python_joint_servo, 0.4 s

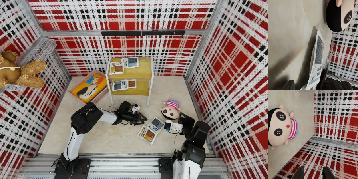R joints -27 19 29 -35 -26 -102, 219 -333 217, 92 2 -38, 38 1 92, 25. L joints -45 127 63 31 45 -67, 277 -130 37, -8 -92 -38, 0 -39 92, 46. Camera -117 -64 881, 63 0 -77, 0 -100 -1
right.servo_j([-0.466, 0.328, 0.504, -0.616, -0.461, -1.783])
right.gripper.move(0.025)
left.servo_j([-0.777, 2.220, 1.106, 0.537, 0.784, -1.161])
left.gripper.move(0.046)

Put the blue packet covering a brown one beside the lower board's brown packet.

right.gripper.move(0.026)
left.servo_j([-0.827, 2.307, 1.172, 0.585, 0.739, -1.188])
